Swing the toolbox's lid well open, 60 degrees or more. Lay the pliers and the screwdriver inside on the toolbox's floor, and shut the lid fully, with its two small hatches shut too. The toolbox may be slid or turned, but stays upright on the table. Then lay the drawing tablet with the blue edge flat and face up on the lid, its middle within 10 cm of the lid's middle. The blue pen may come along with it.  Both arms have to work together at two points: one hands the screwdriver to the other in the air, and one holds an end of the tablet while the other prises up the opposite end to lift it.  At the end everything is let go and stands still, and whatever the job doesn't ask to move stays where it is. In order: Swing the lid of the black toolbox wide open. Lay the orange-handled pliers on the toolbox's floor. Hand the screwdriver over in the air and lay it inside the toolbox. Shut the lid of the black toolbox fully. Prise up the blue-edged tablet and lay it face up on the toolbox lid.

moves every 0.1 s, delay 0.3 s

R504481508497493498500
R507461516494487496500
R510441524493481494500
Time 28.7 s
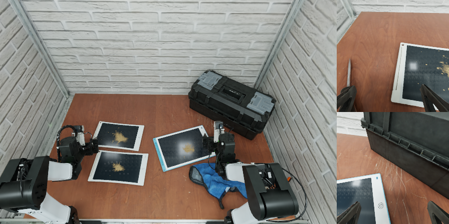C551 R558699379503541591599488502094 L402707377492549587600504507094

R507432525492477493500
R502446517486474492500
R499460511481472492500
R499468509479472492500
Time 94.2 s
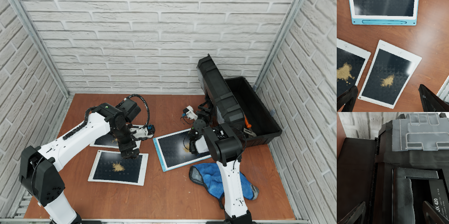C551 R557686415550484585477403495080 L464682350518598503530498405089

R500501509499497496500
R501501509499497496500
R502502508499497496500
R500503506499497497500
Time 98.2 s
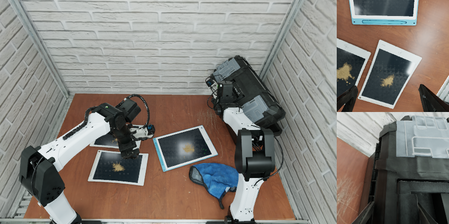C551 R573677424528549582572432516055 L464682350518598503530498405089

R508500498496501520490 L527532505
R509501498495502520490 L530533507
R507501498496502518490 L527528507
R508502498495502519490 L527530507
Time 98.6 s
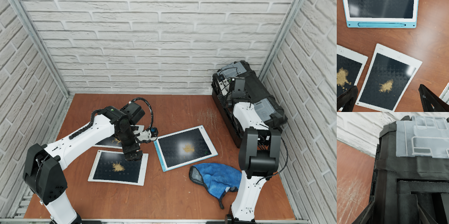C551 R577677424514559580586453520055 L467687350517598503529497404089

R508502498495502519490 L526528507
R507502498495502519490 L526528507
R504501497496502513490 L519521505
R503501497497502511490 L516518504
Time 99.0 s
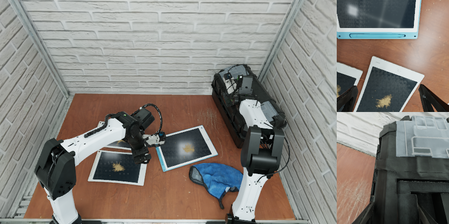C551 R580677425503563578593470521055 L475696351517598502529497404089

R503501497497502510490 L514515504
R504501497497502510490 L514516503
R504501497497502510490 L513517502
R504501497497502509490 L511514502
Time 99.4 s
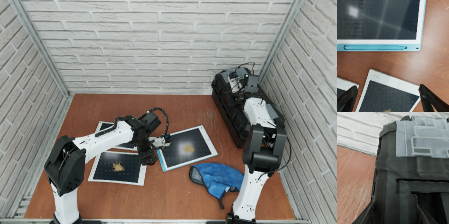C551 R582678425495565576596482522055 L480702352518598503530498405089

R503500497497502508490 L510512503
R503500497497502507490 L510511502
R503500497497502507490 L510511502
R503500497497502506490 L511511502
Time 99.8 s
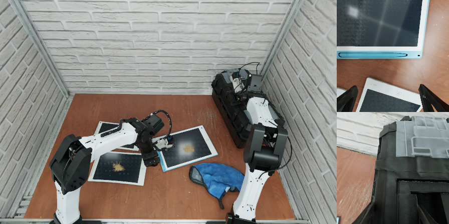C551 R583679426490565575597490522055 L483706352518598503530498405089

R502500497497502505490 L509508502
R501499496497502503490 L507505503
R501499496498502502490 L506502503
R501499496498502502490 L506502503
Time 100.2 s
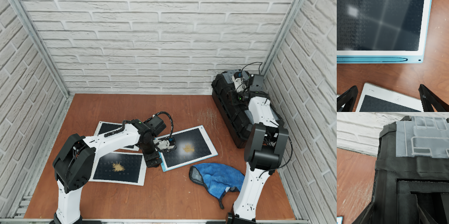C551 R583679426486565574597496522055 L485708352517598503530497405089

R501499496498502502490 L505502503
R501499497498502502490 L505502503
R501499497498502502490 L505501502
R501499497498502502490 L504500502
R501499497498502502490 L503499501
R501499497
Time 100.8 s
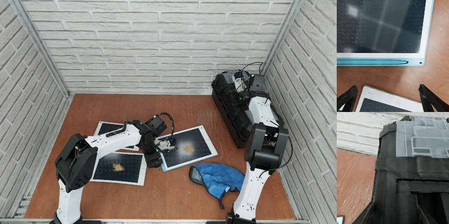C551 R583679426486565574597496522055 L485709352517598503530498405089

R501499498
R501499498
hold
R501499499500501501527 L500505500
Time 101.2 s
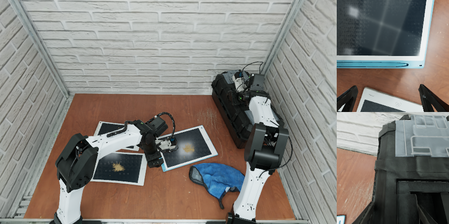C551 R583679425486566573598498521055 L486709353518598504531498405089

R501499499500501500527 L500510500500501500500
R501485495500500500523 L500513500
R499471493 L499515498
R497461491501497497500 L498515496
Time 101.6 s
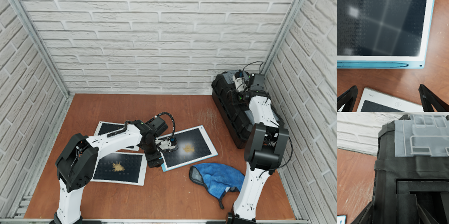C551 R584679425486567573598499520068 L486709353518598504531498405089

R496451490503496497500 L497516496
R495449488503496497500 L497516496
R495453487502496497500 L497516496
R483473480500495497500 L496516495
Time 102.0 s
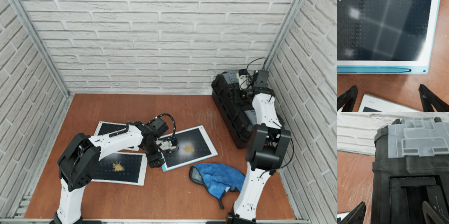C551 R586673423487568572599501517080 L487712354519598505530499405089

R471493473499495498500 L497516496
R463507468498495498500 L496515496499502501500
R459511471499495497500 L497512496
R458508477502494496500 L496509495
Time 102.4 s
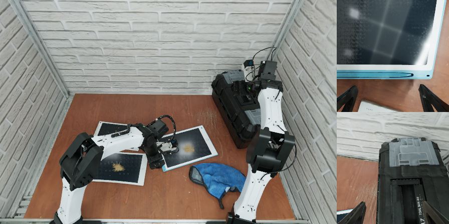C551 R586660419488566574599501515080 L488715354519598505530499405089

R461506480504495496500 L496507495
R465508480505496496500 L495507495
R467511481506496497500 L495507494498501502500
R469513482506496497500 L495507494498502502500
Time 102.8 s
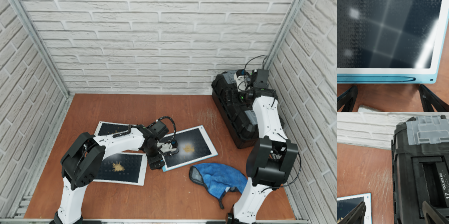C551 R575665407486571569599503517080 L488717354519598505530499405089

R471516483505496497500 L496505495
R472519484506496498500 L497504496
R473520484506496498500 L498502497
R474523483506496498500 L499502498
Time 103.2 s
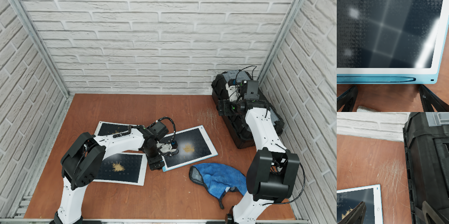C551 R566670397486572568598504517080 L487718354519598505530499405089

R474522484506496498500 L501502498
R474522484507496498500 L502502499
R474522484507496499500 L504502499
R474523483506496499500 L506502500
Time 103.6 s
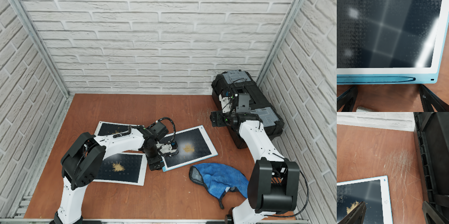C551 R559679388485573566598505517080 L487718353519598504529499404089

R475522484506496499500 L507502501
R482525485505495500500 L508502501
R489527486504494502500 L508502502
R494525490504494502500 L509502502
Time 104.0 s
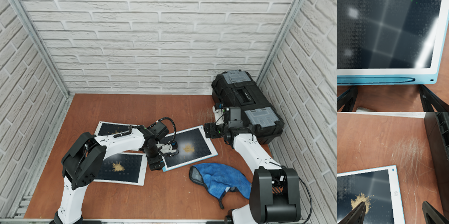C551 R552689380483574566598507518080 L488718353518598504529499404089

R498520494503492503500 L508502502
R502514499503491503500 L507502502
R504513501503491503500 L507502502
R500517499502489502500 L507502502
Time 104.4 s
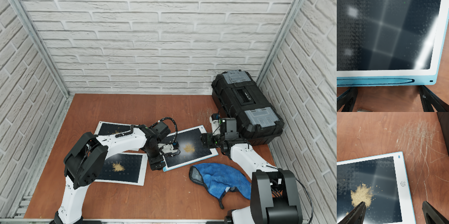C551 R550699374481575563598510518080 L489718353517599503528499404089

R496520496500489502500 L507502502
R495518495500489501500 L506502501
R495516496501489501500 L504502501
R495516496501489500500 L503502501
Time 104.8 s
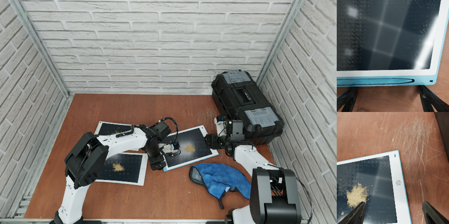C551 R555701374477573564597514518080 L489718354517599503528499404089

R496517496500490500500 L503502501
R495516496500490500500 L503502500
R494513496501491499500 L502502500
R493511497502491499500 L502502500
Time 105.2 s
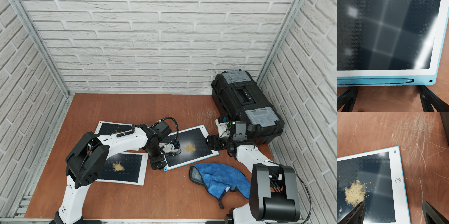C551 R556703373474574562596517520080 L490718354517599503528499404089

R491510497502491499500 L502502500
R492510497502492499500 L502502500
R492510496501492498500 L501502500
R492510496501493498500
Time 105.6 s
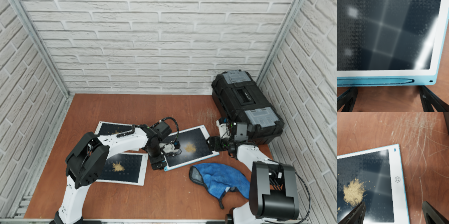C551 R557704373472574561596518521080 L490718354517598504528499404089

R493509497501494499500
R495505499501495499500
R497501501501497499500
R498498501
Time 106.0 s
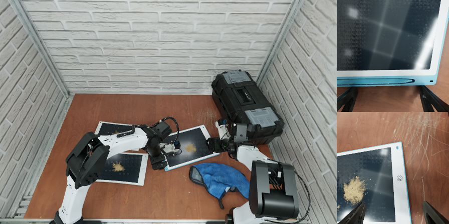C551 R556706372471574561595518524080 L490718354518598504529499404089

R499498501
hold
hold
hold
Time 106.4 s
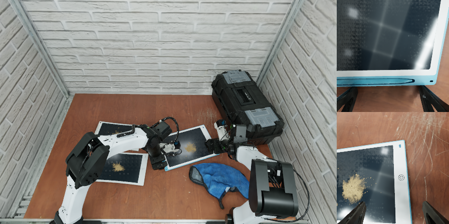C551 R556707372469574560595517528080 L490718354518598504529499404089

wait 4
R501505502503501501490
R502511504506501502490
R503517505508501503495
R504522504508501504500
R504517505507501503500
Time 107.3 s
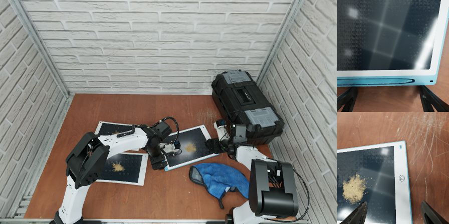C551 R555707373469573561595516528073 L490718354518598504529499404089

R505510506507501502500
R504506506506501501500
R503508503504501501500
R503512500
